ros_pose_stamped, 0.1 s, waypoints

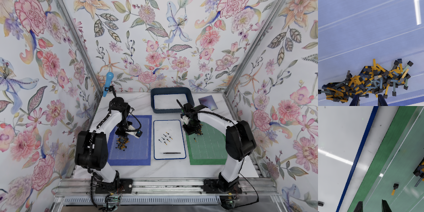R 298 -149 75, 0 0 -100, 41 -91 0, 20. L 278 266 91, 0 0 -100, -94 33 0, 21. Camera -138 65 873, 64 -1 -76, 0 -100 1
right_pose: {position: {x: 0.2979, y: -0.1486, z: 0.0747}, orientation: {x: 0.978, y: 0.210, z: 0.002, w: 0.002}}
right_gripper: {position: 0.0200}
left_pose: {position: {x: 0.2777, y: 0.2657, z: 0.0907}, orientation: {x: 0.579, y: -0.815, z: 0.002, w: 0.001}}
left_gripper: {position: 0.0206}

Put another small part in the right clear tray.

right_pose: {position: {x: 0.2981, y: -0.0786, z: 0.0647}, orientation: {x: 0.957, y: 0.288, z: -0.012, w: 0.009}}
right_gripper: {position: 0.0209}
left_pose: {position: {x: 0.2767, y: 0.2659, z: 0.0906}, orientation: {x: 0.576, y: -0.817, z: 0.003, w: 0.000}}
left_gripper: {position: 0.0211}
